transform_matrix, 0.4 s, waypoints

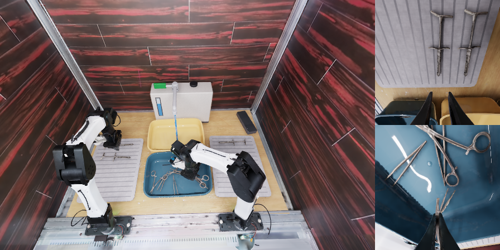R 204 -84 79, -4 -4 -100, 87 -49 -1, 5. L 359 320 126, -2 2 -100, 100 -2 -2, 26. Camera -125 -57 894, 63 -1 -77, -3 -100 0
right matrix: 0.492 0.870 -0.037 0.204 0.869 -0.493 -0.037 -0.084 -0.050 -0.014 -0.999 0.079; gripper: 0.005
left matrix: 0.023 1.000 -0.020 0.359 1.000 -0.022 0.020 0.320 0.020 -0.020 -1.000 0.126; gripper: 0.026

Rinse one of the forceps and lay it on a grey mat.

right matrix: 0.487 0.873 -0.010 0.207 0.873 -0.487 -0.007 -0.082 -0.011 -0.005 -1.000 0.117; gripper: 0.000
left gripper: 0.027
